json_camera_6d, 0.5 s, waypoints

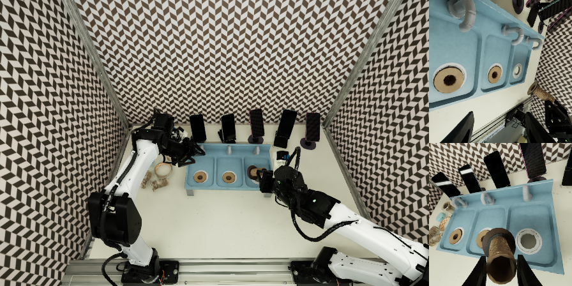R 180 111 773, -30 -31 90, 93 12 35, 29. L -66 53 810, 69 28 66, 68 -56 -48, 55. Camera 892, -1 -63 -78
{"right": {"position": [0.180, 0.111, 0.773], "rotation": [0.213, -0.944, -0.251, 0.930, 0.117, 0.349], "gripper": 0.029}, "left": {"position": [-0.066, 0.053, 0.810], "rotation": [-0.236, -0.783, 0.576, 0.682, -0.556, -0.476], "gripper": 0.055}}

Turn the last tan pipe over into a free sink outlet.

{"right": {"position": [0.174, 0.043, 0.739], "rotation": [0.383, -0.800, -0.462, 0.827, 0.073, 0.558], "gripper": 0.010}, "left": {"position": [0.003, 0.021, 0.780], "rotation": [-0.340, -0.675, 0.655, 0.489, -0.722, -0.490], "gripper": 0.054}}
